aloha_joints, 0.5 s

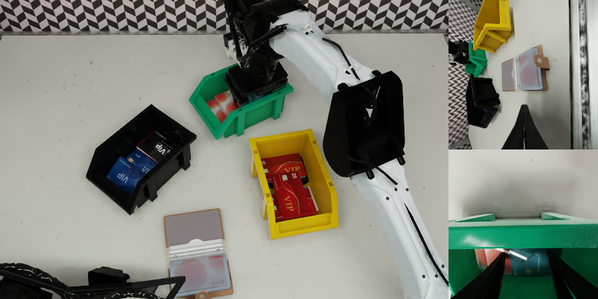R joints 25 153 149 -72 -1 -3, 500 -58 37, 19 10 -98, 49 -87 0, 62. L joints -96 42 15 -29 -39 16, 89 112 63, 58 -49 -65, -76 -4 -65, 0. Camera -122 -3 715, 58 0 -81, 0 -100 0
[-1.679, 0.728, 0.256, -0.501, -0.684, 0.284, 0.00, 0.438, 2.663, 2.595, -1.261, -0.014, -0.055, 0.66]

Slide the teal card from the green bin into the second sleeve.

[-1.679, 0.728, 0.256, -0.501, -0.684, 0.284, 0.00, 0.439, 2.650, 2.590, -1.254, -0.014, -0.053, 0.67]
